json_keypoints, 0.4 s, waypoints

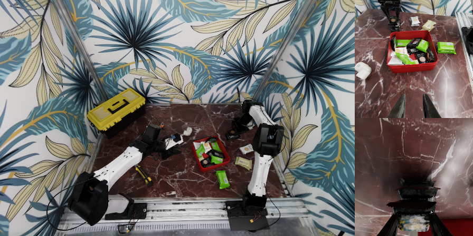R 437 -344 57, -2 19 -98, -99 -16 -1, 41. L 251 42 173, 12 -83 -55, -99 -16 2, 22. Camera -109 70 895, 62 -3 -78, -2 -100 2
{"right": {"points": [439.5, -366.8, 174.7, 466.9, -338.9, 57.2, 406.2, -349.0, 56.7]}, "left": {"points": [236.3, 141.8, 238.3, 230.3, 39.0, 173.3, 271.8, 45.7, 172.4]}}

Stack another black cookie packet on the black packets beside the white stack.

{"right": {"points": [436.8, -365.2, 169.5, 466.4, -336.4, 51.5, 397.1, -348.0, 52.2]}, "left": {"points": [236.5, 141.9, 238.1, 230.2, 39.0, 173.2, 272.0, 45.6, 172.4]}}
